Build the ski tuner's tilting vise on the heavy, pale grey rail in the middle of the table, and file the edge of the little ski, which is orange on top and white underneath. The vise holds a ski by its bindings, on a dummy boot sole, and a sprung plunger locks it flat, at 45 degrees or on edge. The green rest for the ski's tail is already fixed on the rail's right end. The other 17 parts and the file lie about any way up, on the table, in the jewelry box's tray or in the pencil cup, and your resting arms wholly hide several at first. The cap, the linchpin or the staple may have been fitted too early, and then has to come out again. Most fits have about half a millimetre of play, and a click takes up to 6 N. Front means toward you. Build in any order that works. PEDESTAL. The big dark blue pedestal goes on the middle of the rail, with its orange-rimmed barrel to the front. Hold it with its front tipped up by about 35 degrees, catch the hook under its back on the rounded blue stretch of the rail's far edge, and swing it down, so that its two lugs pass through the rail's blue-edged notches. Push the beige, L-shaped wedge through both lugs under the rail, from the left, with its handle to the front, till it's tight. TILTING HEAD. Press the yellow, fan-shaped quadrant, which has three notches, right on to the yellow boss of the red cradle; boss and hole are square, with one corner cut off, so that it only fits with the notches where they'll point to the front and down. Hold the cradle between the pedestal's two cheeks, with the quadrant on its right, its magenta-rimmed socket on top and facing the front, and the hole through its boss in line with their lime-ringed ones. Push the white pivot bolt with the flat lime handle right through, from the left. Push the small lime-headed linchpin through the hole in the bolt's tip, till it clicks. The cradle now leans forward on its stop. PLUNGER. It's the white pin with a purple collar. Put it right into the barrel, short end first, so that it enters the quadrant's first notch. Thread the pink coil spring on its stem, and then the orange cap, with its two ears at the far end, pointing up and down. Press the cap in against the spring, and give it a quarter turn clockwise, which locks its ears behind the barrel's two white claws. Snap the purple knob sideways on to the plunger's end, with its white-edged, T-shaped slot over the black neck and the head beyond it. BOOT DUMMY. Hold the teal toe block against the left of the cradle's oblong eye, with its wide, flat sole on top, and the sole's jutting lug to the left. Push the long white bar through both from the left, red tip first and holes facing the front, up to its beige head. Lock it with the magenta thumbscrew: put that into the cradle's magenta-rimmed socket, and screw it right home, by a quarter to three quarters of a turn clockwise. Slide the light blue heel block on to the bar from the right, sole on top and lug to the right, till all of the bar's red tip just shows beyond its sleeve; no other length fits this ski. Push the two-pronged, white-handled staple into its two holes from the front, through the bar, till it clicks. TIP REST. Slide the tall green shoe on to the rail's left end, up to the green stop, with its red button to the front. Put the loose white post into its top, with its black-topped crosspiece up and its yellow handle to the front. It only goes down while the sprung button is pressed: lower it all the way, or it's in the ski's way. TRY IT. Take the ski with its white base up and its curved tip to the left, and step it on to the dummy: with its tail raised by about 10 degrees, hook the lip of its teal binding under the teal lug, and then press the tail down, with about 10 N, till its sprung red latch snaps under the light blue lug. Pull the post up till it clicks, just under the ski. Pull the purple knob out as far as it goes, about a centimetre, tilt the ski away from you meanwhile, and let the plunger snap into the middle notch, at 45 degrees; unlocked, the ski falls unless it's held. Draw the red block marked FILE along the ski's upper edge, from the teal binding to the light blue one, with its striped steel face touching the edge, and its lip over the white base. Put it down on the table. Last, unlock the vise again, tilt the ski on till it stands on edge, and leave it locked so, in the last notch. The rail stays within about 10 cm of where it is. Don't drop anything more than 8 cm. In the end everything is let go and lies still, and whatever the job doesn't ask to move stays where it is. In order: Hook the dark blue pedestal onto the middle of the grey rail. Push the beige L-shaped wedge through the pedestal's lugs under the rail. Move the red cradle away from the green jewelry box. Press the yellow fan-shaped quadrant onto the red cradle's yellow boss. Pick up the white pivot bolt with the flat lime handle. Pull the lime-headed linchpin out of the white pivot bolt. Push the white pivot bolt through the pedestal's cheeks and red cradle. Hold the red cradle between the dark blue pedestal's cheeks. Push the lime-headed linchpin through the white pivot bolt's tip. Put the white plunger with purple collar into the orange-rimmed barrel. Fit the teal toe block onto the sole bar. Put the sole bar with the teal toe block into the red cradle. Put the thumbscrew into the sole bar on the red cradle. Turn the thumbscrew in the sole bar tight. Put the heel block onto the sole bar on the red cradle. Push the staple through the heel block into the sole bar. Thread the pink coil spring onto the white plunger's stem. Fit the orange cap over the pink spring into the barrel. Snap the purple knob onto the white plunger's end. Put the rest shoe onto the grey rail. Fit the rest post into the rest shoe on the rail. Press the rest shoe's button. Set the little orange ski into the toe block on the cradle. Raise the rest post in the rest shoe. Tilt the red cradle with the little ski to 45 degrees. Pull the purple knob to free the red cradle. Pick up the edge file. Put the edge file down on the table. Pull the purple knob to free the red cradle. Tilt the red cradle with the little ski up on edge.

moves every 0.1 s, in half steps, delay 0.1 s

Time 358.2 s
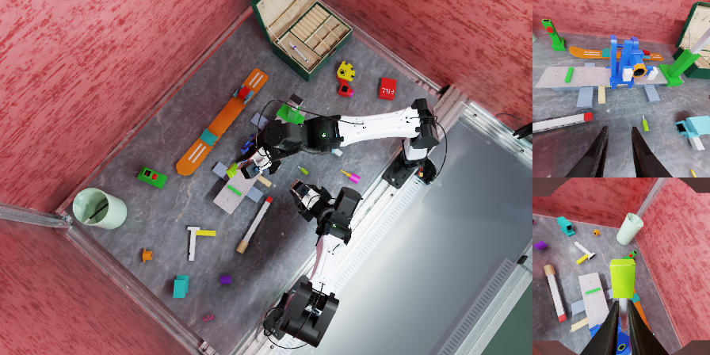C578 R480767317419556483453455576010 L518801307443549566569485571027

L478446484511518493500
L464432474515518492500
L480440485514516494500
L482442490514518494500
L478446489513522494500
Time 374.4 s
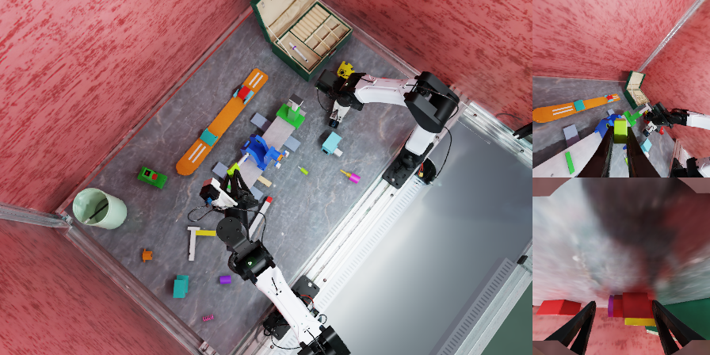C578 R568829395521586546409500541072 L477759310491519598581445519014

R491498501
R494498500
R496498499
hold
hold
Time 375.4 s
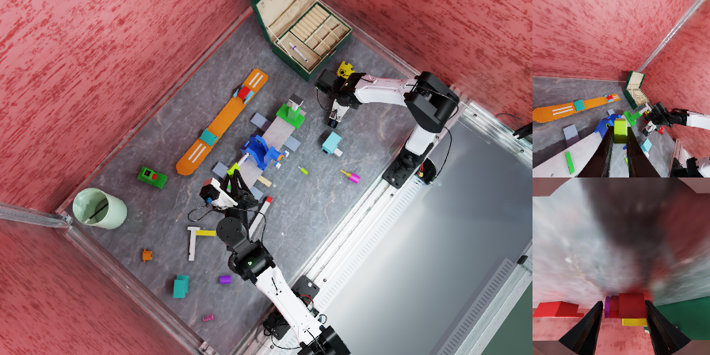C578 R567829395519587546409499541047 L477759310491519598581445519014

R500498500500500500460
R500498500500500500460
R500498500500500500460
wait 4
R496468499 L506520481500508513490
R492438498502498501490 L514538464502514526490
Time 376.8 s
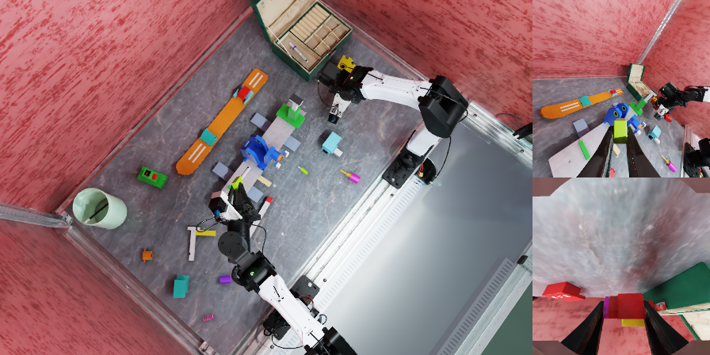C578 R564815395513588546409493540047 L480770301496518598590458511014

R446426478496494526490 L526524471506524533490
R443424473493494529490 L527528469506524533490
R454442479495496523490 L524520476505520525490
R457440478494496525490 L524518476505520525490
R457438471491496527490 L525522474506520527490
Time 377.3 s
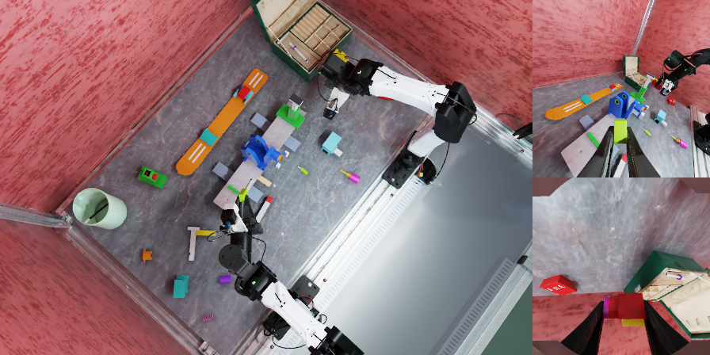C578 R556803392498590544409480537047 L483775296504516599597474500014

R449422469492496531490 L525532468505522529490
R453432476495498528490 L523526476503518524490
R456432473493500529490 L525524474503520524490
R458432468489500528490 L528526471504522527490
R453420464487500534490 L528538465504522527490
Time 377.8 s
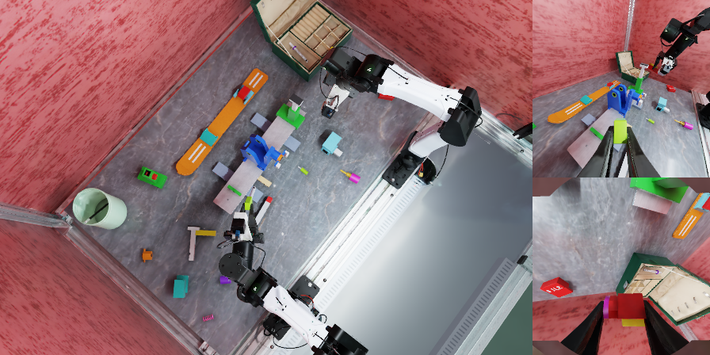C578 R550791387485591539412470537047 L486781290510515598599491491014

R459432470490500530490 L525532474502520520490
R462432467488502532490 L519518485503516511490
R462430462486502531490 L514504494501512504490
R454422460483502534490 L510506495500506500490
R452412455479504539490 L508506496
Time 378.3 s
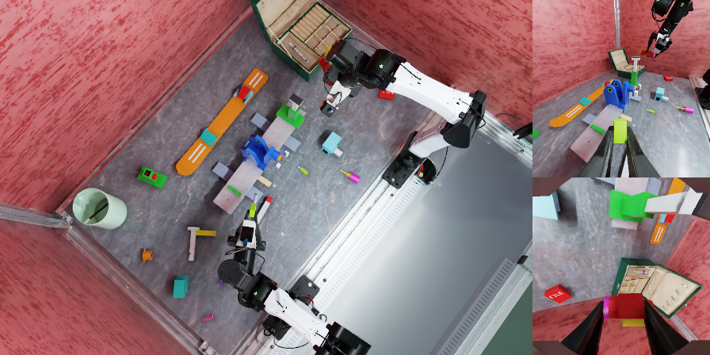C578 R545777382470590533418458540047 L489784287515514598599502484014

R453414451473506539490 L505506497497504495490
R458428455474506534490 L505506497497502495490
R451432449468506534490 L503506499497502495490
R444438444462506534490 L500504500
R451454457469504526490
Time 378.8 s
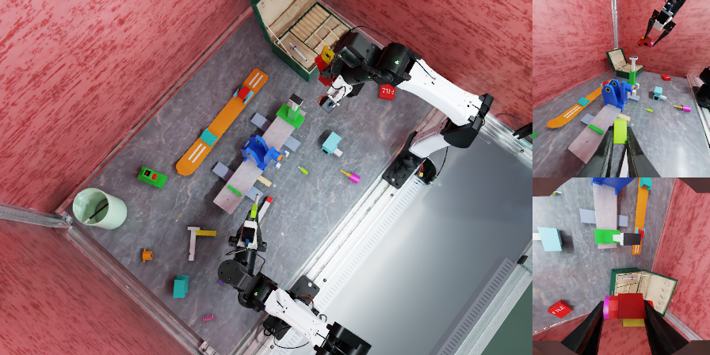C578 R540763374454586522430449550047 L490784286517514598598501483014

R441464456463504524490
R432470451455504521490
R416472441448500523490
R409472437444498524490
R407480430441494521490 L497496501
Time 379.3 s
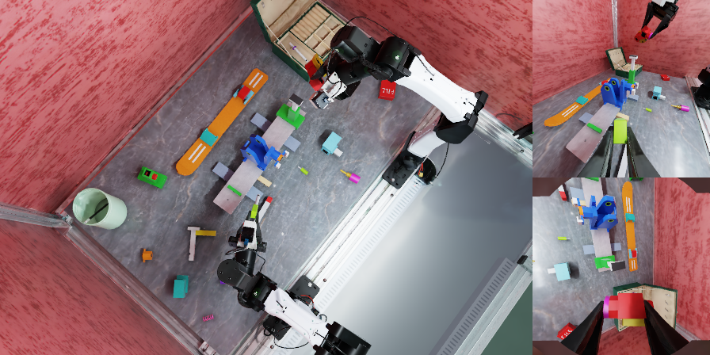C578 R530757366444583504437455563047 L490785286517515597598499482014

R404486427439490518490 L497496501
R424490442455492517490 L497496501
R425494438455488515490 L500496500
R420492434455486515490 L500496500
R424492444462486515490 L500496500
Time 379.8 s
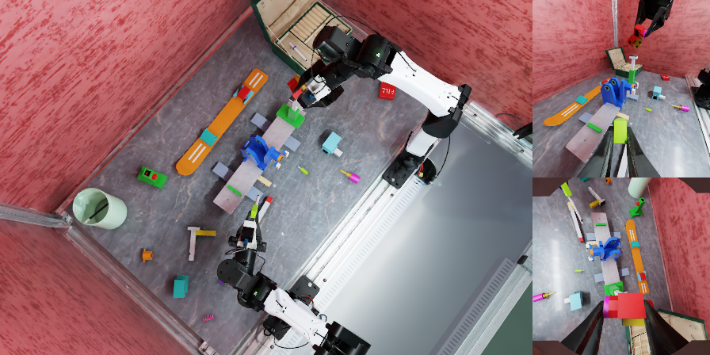C578 R520757356441578479436471571047 L490785286517515597598499482014

R418498440460484514490 L500496500
R418496434458482514490 L500496500
R429490441464482514490 L500496500
R425494434460478514490 L500496500
R427498428458476514490 L500496500
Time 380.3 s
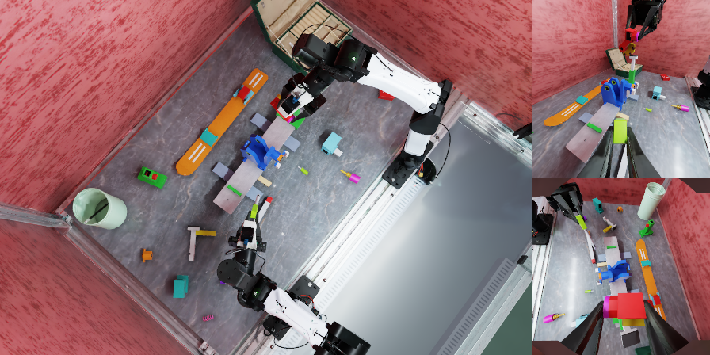C578 R509760347443571458430485570047 L490785286517515597598499482014

R436496437462480513490 L500496500
R439502434463478511490
R444504438465480512490
R447504443467480512490
R454510447470480509490
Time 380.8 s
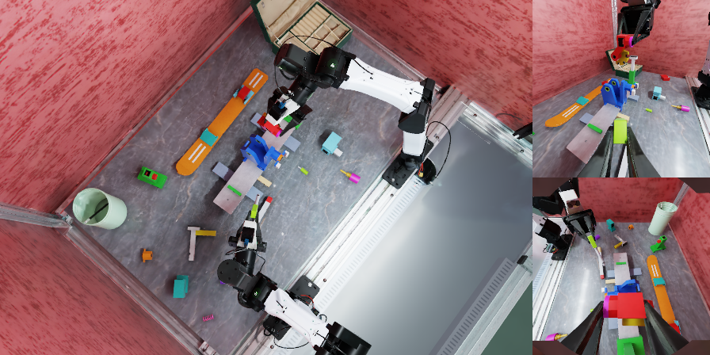C578 R501763338447561441424496565047 L490785286517515597598500482014

R460516454472482508490
R469516460475486505490
R474518469482490505490
R478518476486492506490
R480522479488492505490
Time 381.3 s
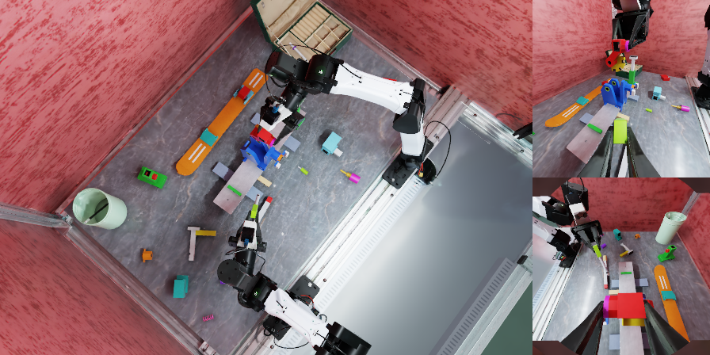C578 R499766333449555433421501561047 L490785286517515597598500482014

R481518481490492505490
R481514481489494507490
R483518480489494507490
R485516481490494505490
R485498481491494508490
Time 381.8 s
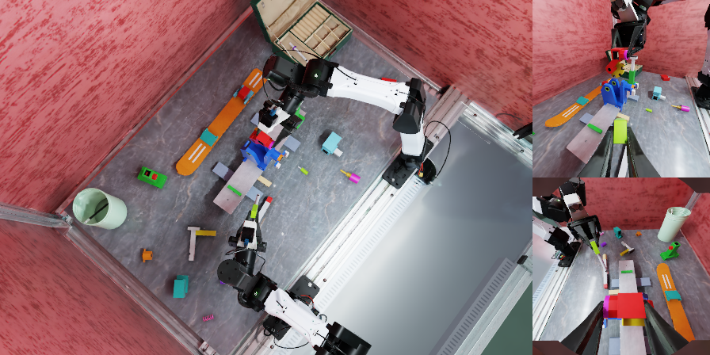C578 R498772333451555433421504561047 L490785286517515597598500482014

R485486482493494510490
R487486481493494510490
R487488481491492508490
R489488482491492508490
R491490482492494506490
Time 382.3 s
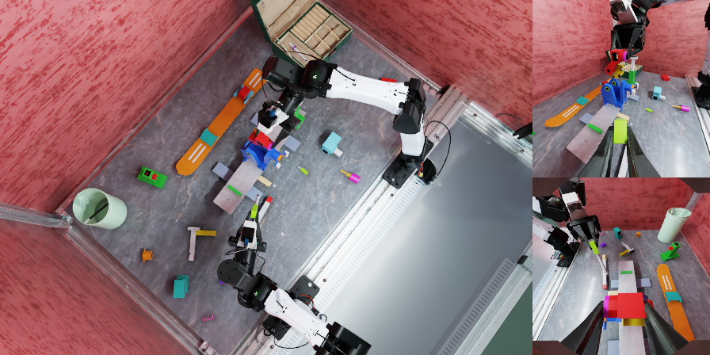C578 R497771332450553431420502560047 L490785286517515597598500482014

R490494491494496504490
R492500498
R496504501
R495506503
R497504503
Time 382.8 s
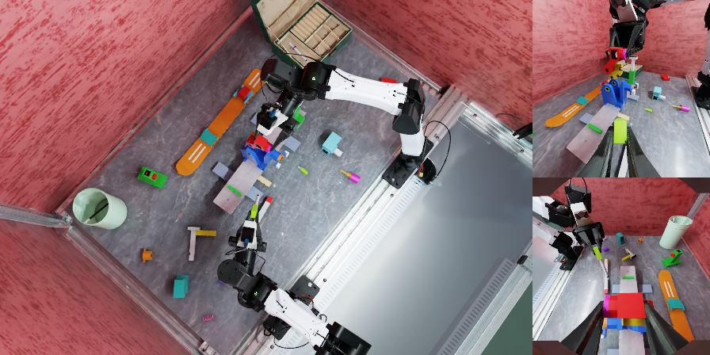C578 R496770331450550429419502558047 L490785286517515597598500482014

hold
hold
hold
hold
hold
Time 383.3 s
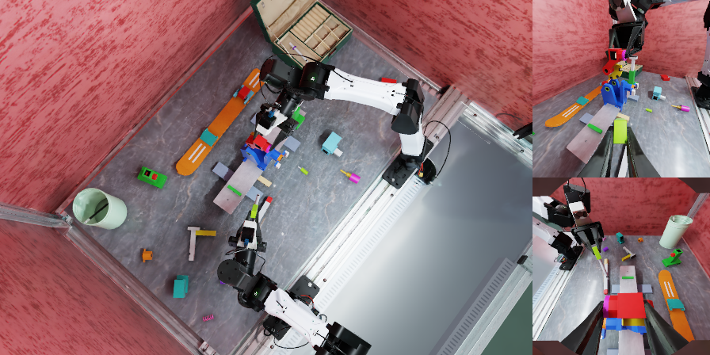C578 R496770331450550429419502558047 L490785286517515597598500482014

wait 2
R502508507497502501490
R501516511495502503490
R501524509
R504524506
R504512506
R504508506
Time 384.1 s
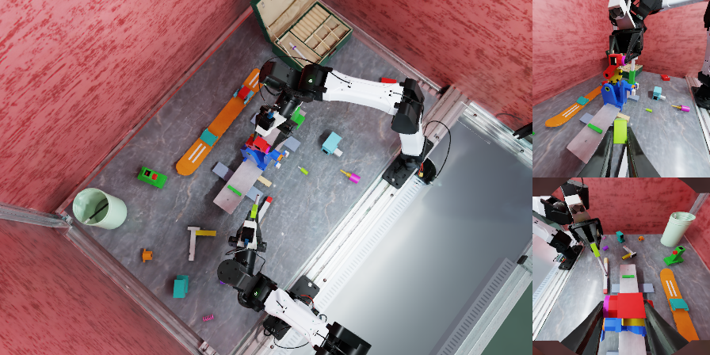C578 R496775331451549428419504558047 L490785286517515597598500483014

R507508504
R509508505
R511508506
R510506507
R511504506
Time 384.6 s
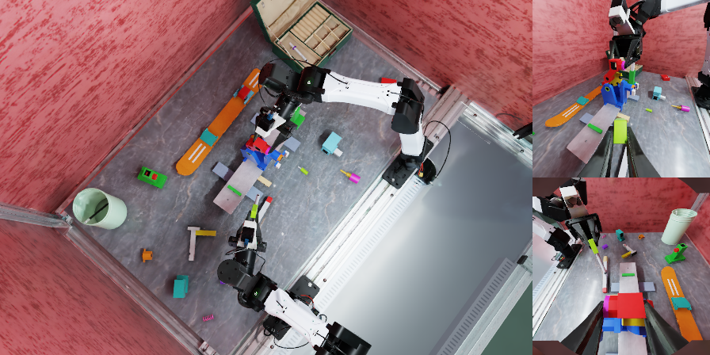C578 R496778331451549428419504558047 L490785286517515597598500483014

R509498505
R510494503
R510494503
R511492504
R511494504
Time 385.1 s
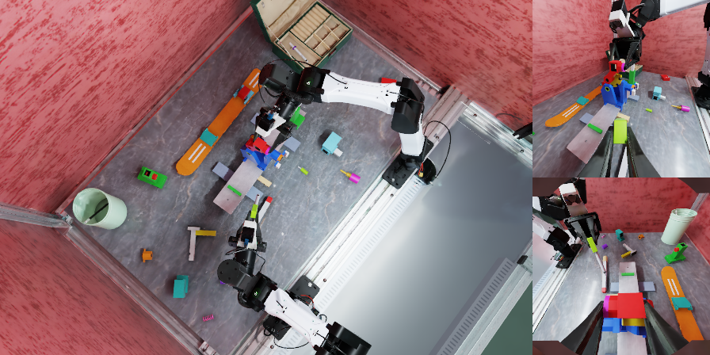C578 R496779332450548428419504558047 L490785286517515597598500483014

R511492504
R510492503
R508492502
R504494499
R503496499
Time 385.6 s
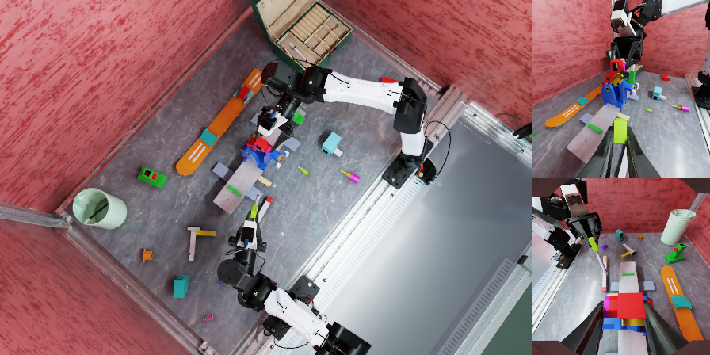C578 R497778332450548428419503559047 L490785286517515597598500483014

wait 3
R500502500
hold
R499506502
R500508500
R499510497
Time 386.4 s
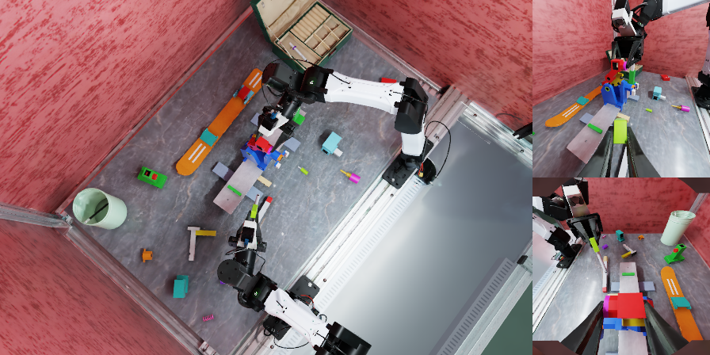C578 R497778332450547428419503558047 L490785286517515597598500483014

R497512495
R497512495
R498510493
R496510492
R496510494
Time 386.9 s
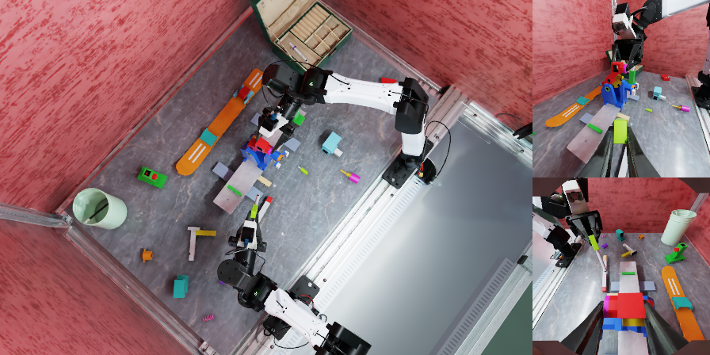C578 R497780332449547428419502558047 L490785286517515597598500483014

R495508496
R497506497
R497506497
R497506497
R497504497
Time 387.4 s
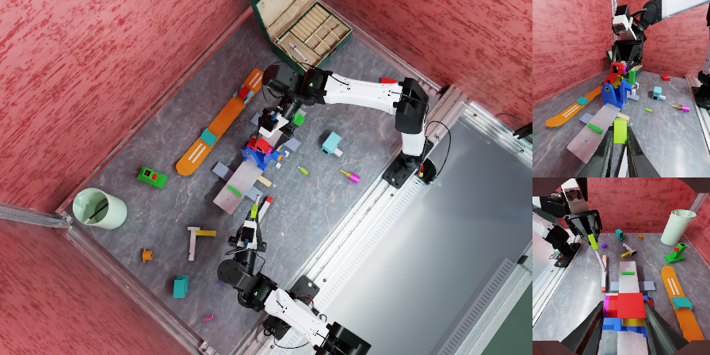C578 R497781332449547428419502559047 L490785286517515597598500483014

R499504497
R499504497
R499504497
R499504497
hold
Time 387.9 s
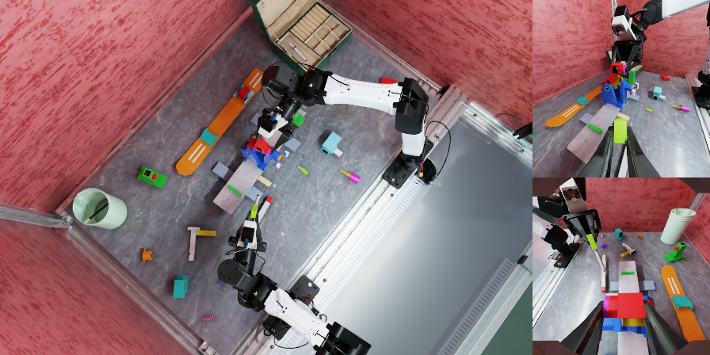C578 R497781332449547428419503559047 L490785286517515597598500483014

hold
R501508498
R501516498
R501520498502500501490
R499520497
R498514499
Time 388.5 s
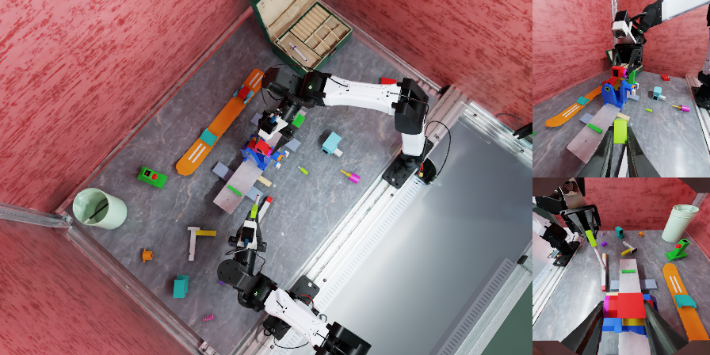C578 R497784331449548429419503559047 L490785286517515597598500483014

R498512499502500501490
R498512499
R498512499
R498510499
R498506499
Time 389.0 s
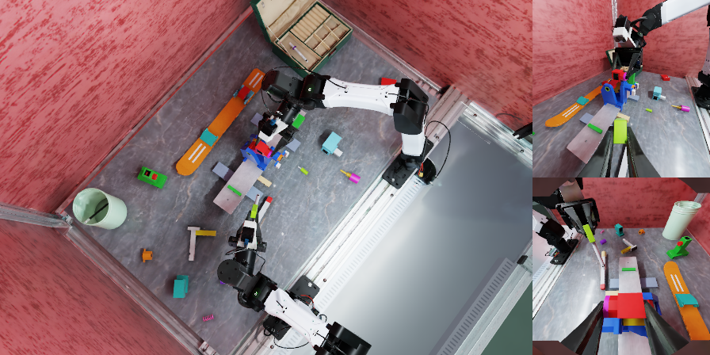C578 R497787331449549429420502559047 L490785286517515597598500483014

hold
hold
L497504489495494484490
L495506475491488470490
L492510472488482458490
L493516475487480450490
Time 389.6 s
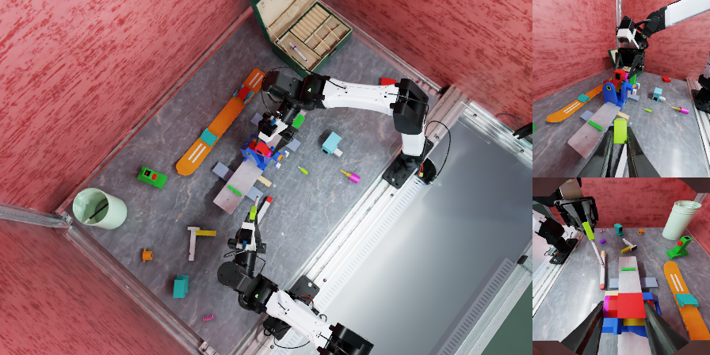C578 R497787331449549429420502559047 L488784284513515598599493488014

L495522484485482443490
L492528487484480438490
L490528493482478438490
L489526494482478439490
L486522498484478440490
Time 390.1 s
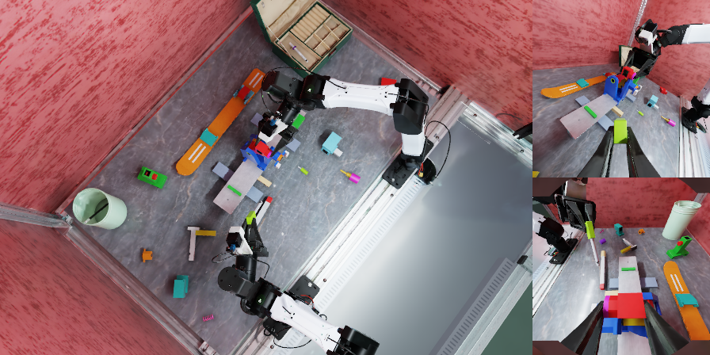C578 R497787331449549429420502559047 L487786282507520598592460502014

L485518500485478443490
L482512503486476445490
L480512504484476444490
L481512507484476444490
L480512508484478444490
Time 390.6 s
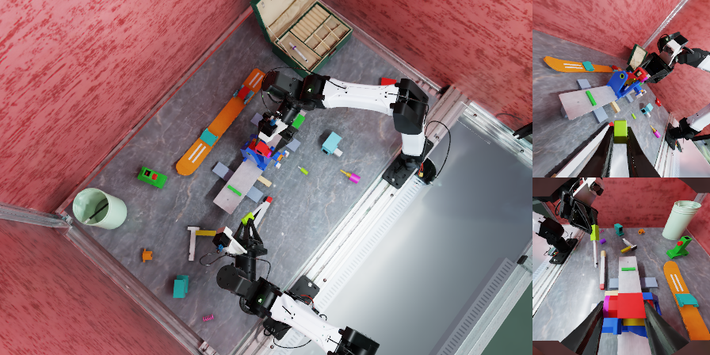C578 R497787331449549429420502559047 L484788282501527596574435518014

L482514509484478444490
L482516511485476443490
L482516511484476444490
L481514513486476445490
L479512514486476447490
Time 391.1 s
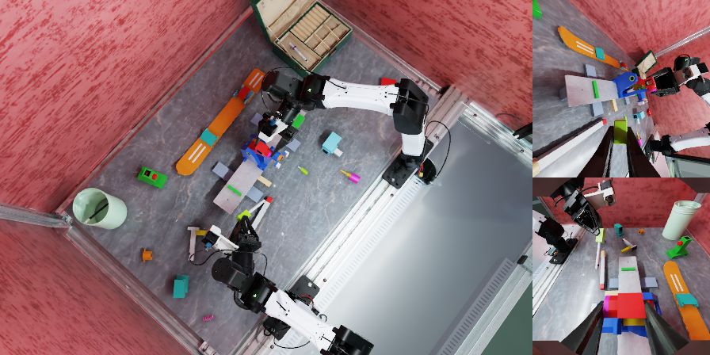C578 R497787331449549429420502559047 L481791284498536593545417533014

L481512515486476445490
L482514517486476445490
L482514517486476445490
L481514519486476447490
L481514521484476446490
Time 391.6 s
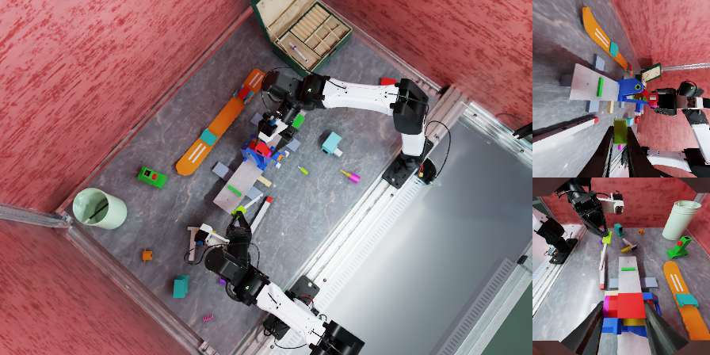C578 R497787331449549429420502559047 L477793287499544590511411544014

L480514523484476446490
L480516523484476444490
L482516524484476444490
L484516524484476444490
L485516527484476444490
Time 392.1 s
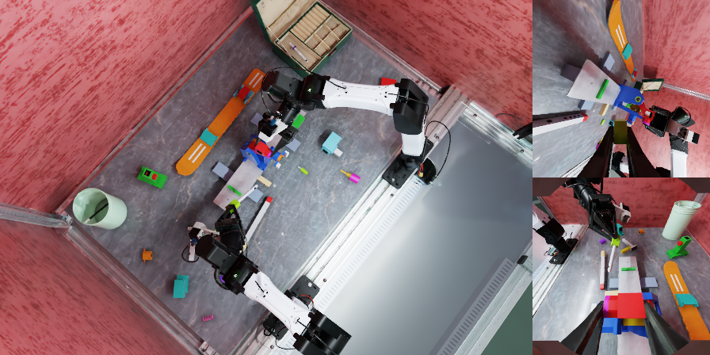C578 R497787331449549429420502559047 L473794292502552586477417551014

L484518529484476444490
L483520532484476444490
L485520535483476442490
L488518538485478449490
L493516535487482456490
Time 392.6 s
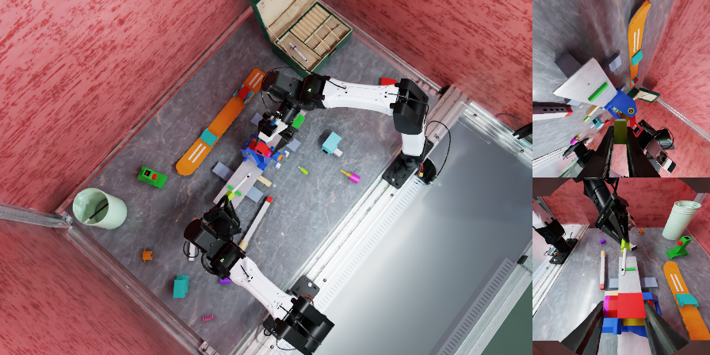C578 R497787331449549429420502559047 L468796300507557582447433551013

L498516531488484465490
L498514525489488469490
L499514516492490479490
L498514514492492480490
L500514513493494483490
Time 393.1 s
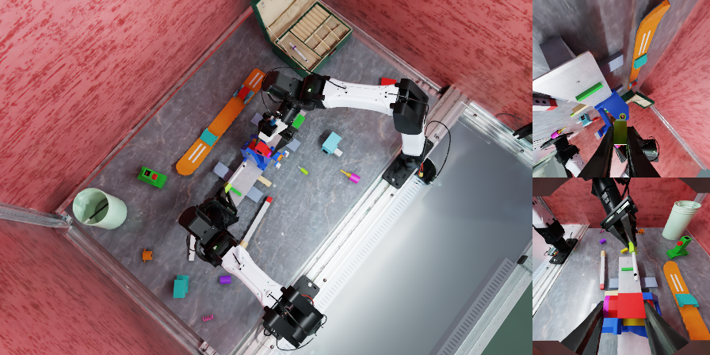C578 R497787331449549429420502559047 L467797304510559580434443549013

L498514512494496486490
L503514511494496487490
L506514513493498489490
L508512515495498490490
L506512513496498492490
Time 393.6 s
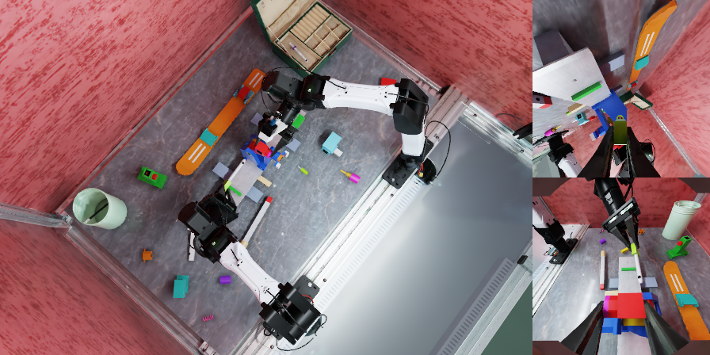C578 R497787331449549429420502559047 L467797307511559580431447549014

L504514506496498492490
L501512504496498494490
L499512504
L499512504
L501512504
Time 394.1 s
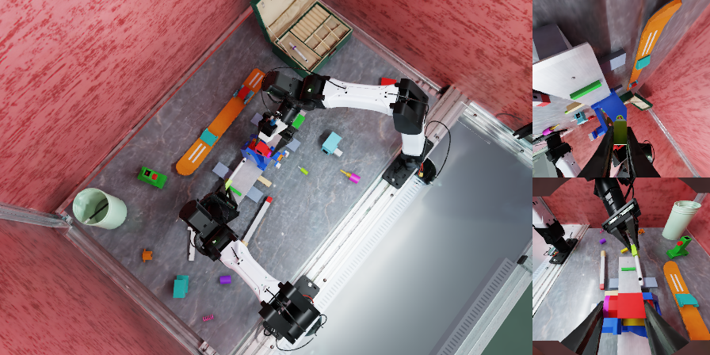C578 R497787331449549429420502559047 L468797308511560579429449549014

L501508503
L502504501
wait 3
L504502506
L507502511
L510502514
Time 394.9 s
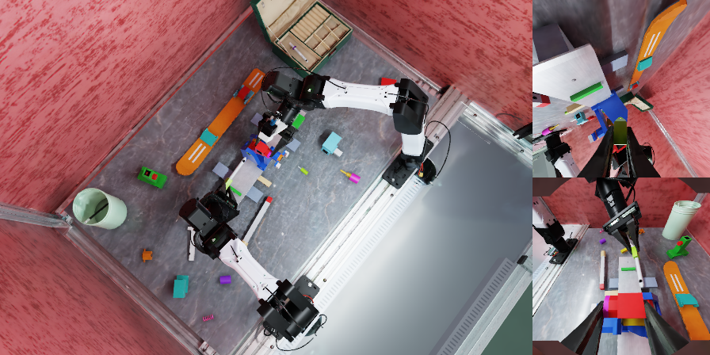C578 R497787331449549429420502559047 L468799309513561578429451550014

L506502514
L502500513
L500498513
L498496512
L498494512
